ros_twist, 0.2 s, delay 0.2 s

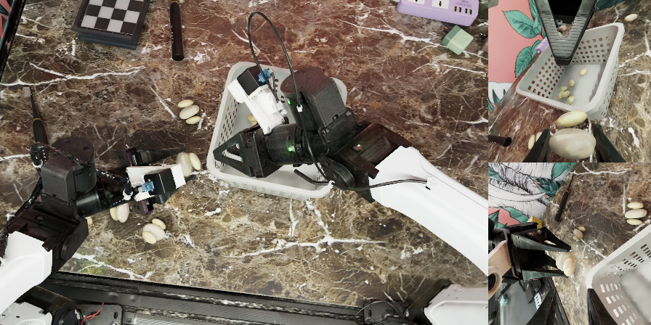R 251 21 186, 13 82 -55, 55 -52 -65, 29. L 243 97 142, 43 -83 -36, -86 -24 -45, 41. Camera -10 -7 883, 33 0 -94, -1 -100 -1

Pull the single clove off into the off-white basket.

right_twist: {linear: {x: -0.001, y: 0.010, z: -0.007}, angular: {x: 0.00, y: 0.00, z: 0.00}}
right_gripper: {position: 0.029}
left_twist: {linear: {x: 0.002, y: -0.005, z: 0.008}, angular: {x: -0.04, y: -0.09, z: -0.05}}
left_gripper: {position: 0.000}
